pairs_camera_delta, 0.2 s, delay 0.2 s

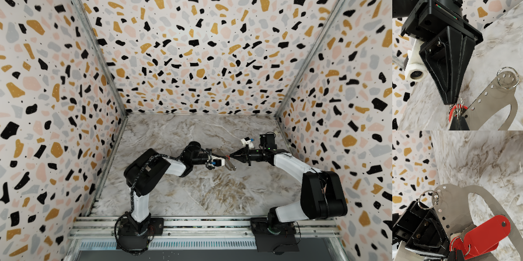R 187 130 842, -90 9 42, 35 71 60, 2. L 142 141 834, 97 0 24, 0 100 1, 2. Camera 874, 3 -64 -76

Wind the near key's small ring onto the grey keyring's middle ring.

R: position x=-1 y=+4 z=+0 rotation rx=-0.9 ry=-0.4 rz=+0.0 grip=-2 | L: position x=-1 y=+1 z=+2 rotation rx=-0.2 ry=-0.7 rz=-0.3 grip=-2
